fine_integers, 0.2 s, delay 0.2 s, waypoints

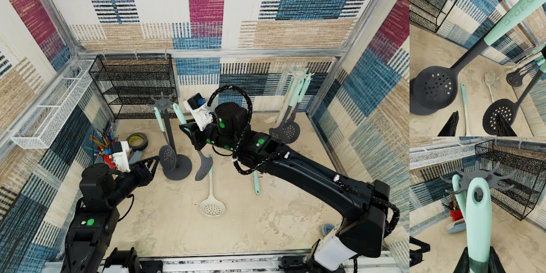R 349 110 361, 58 77 -27, 78 -62 -7, 18. L 278 222 274, 83 -49 -27, -21 -72 65, 40. Camera -47 57 795, 63 -1 -78, -3 -100 -1
34882,10973,36055,-19422,-8812,-14165,1808,27771,22214,27448,20417,2195,12482,3953

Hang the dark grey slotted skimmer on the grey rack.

35914,12146,34855,-19372,-8625,-14053,22,27770,22214,27413,20416,2195,12482,4010
